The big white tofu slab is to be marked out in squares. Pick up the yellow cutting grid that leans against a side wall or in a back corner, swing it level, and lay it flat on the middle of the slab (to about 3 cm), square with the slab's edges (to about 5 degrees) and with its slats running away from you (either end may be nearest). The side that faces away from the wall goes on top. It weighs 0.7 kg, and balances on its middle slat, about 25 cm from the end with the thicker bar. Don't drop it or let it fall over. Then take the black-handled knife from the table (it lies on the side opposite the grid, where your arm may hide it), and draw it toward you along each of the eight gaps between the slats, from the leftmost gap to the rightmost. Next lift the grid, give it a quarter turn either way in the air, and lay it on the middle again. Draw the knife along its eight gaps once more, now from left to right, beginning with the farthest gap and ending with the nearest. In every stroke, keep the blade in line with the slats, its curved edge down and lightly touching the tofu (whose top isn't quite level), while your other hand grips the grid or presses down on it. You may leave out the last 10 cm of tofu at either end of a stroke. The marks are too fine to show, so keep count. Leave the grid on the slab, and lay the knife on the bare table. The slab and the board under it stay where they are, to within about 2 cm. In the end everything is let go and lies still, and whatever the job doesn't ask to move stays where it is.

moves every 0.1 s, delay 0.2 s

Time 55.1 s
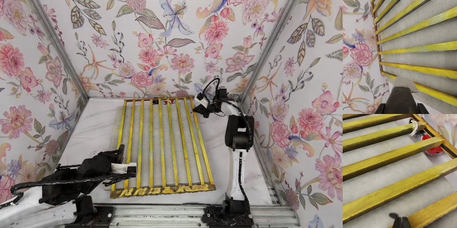C549 R536686422419550532537499593000 L448654334531551580493586449033

R502518498496502495500 L528472531513511486490
R502518498496501495500 L526470535514510486490
R502518498496501495500 L521471545515507486490
R502518498496501495500 L520471538514506487490
R502518498496502495500 L523470537515508487490
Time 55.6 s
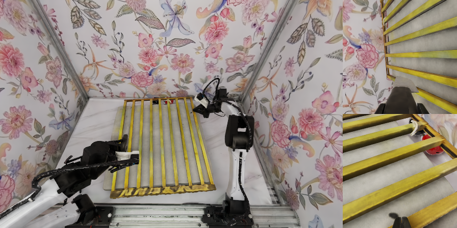C549 R536686422419550532537499593000 L449655347532546583496588452033

R502518498496502495500 L523468540515508487490
R502518498496501495500 L520468547516506487490
R502518497496501495500 L519468537515507489490
R502518498496501495500 L521465537516508489490
R502518498496502495500 L521463541516509489490
